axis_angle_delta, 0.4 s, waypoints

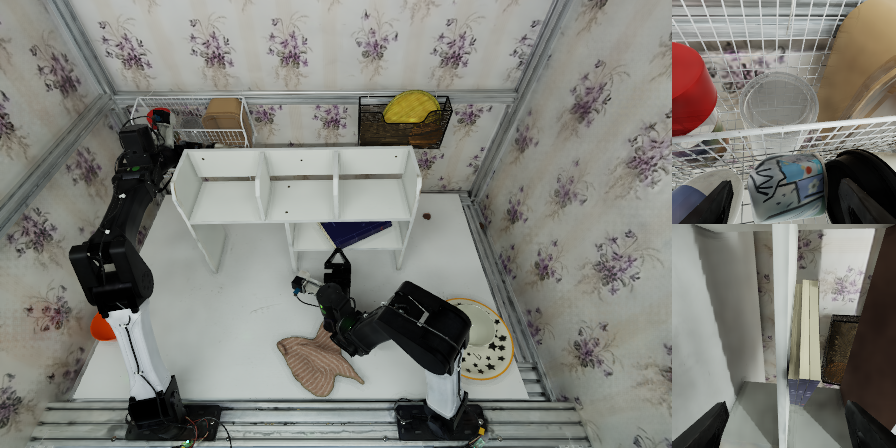R 358 -71 126, 99 -4 -10, 10 1 100, 80. L 640 364 301, 94 -14 -30, -14 -99 3, 71. Camera -138 -65 864, 65 0 -76, 0 -100 0

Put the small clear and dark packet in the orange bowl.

right rotation: 0.97 0.14 0.21 0.1; gripper: 8.0
left position: 1.7 -0.3 -2.6; rotation: -0.20 0.95 0.23 2.3; gripper: 7.2
